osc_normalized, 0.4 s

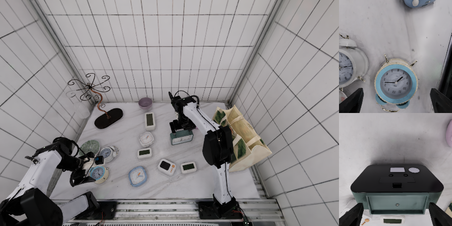R 380 -137 118, 0 -1 -100, 24 -97 1, 92. L 160 327 93, 6 -34 -94, -98 -20 1, 91. Camera -54 -59 800, 65 0 -76, 0 -100 0

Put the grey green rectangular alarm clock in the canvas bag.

[-0.003, 0.000, -0.005, 0.001, 0.004, -0.001, -1.00, 0.000, 0.000, 0.000, 0.000, 0.000, 0.000, -1.00]
